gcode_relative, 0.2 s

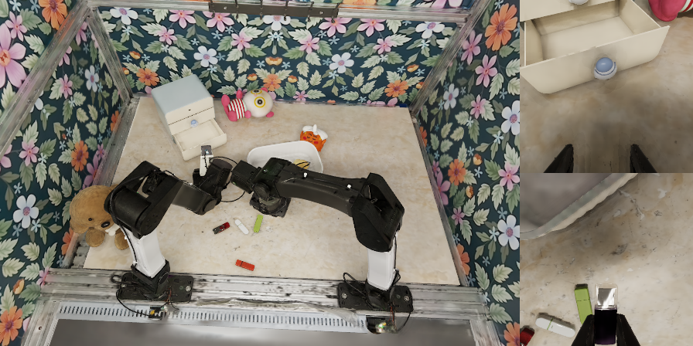R 228 -9 88, 23 -9 -97, -36 -93 1, 16. L 381 204 39, 81 21 -54, 21 -98 -6, 46. Camera -197 30 944, 54 0 -84, 4 -100 2

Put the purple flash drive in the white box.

T1 G91 G1 X27.6 Y1.5 Z13.6 A0.3 B0.0 C4.4 S0.0
T2 G91 G1 X-21.0 Y-6.2 Z1.3 A-0.3 B2.5 C-7.9 S41.8
